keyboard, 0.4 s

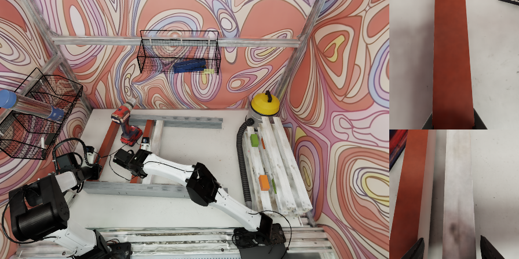R -209 804 467, 1 76 65, 100 2 -4, 58. L -463 837 439, 3 76 65, 100 0 -4, 30. Camera 872, 1 77 63, 100 -1 0

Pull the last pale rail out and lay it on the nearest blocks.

R> d6 f17 w6 k1 l1 x4 L> x30
